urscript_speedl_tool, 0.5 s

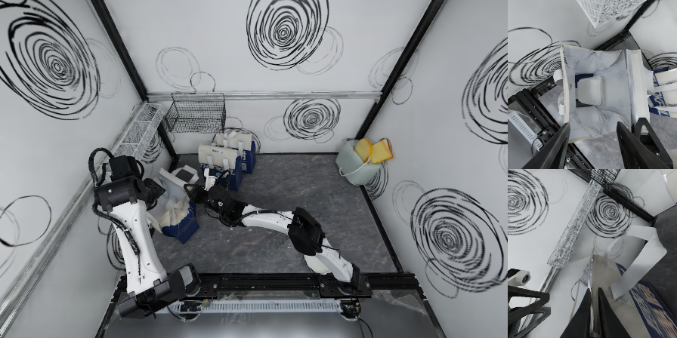R -270 626 430, -86 0 51, 24 89 40, 10. L -365 569 342, -27 86 43, 57 -22 79, 60. Camera 900, 0 77 64, 100 0 0

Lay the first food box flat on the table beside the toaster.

speedl(in_tool([0.002, -0.001, 0.001, 0.00, 0.00, -0.01]), a=5) # right
rq_move(255) # right
speedl(in_tool([0.000, 0.000, 0.000, 0.00, 0.00, 0.00]), a=5) # left
rq_move(88) # left
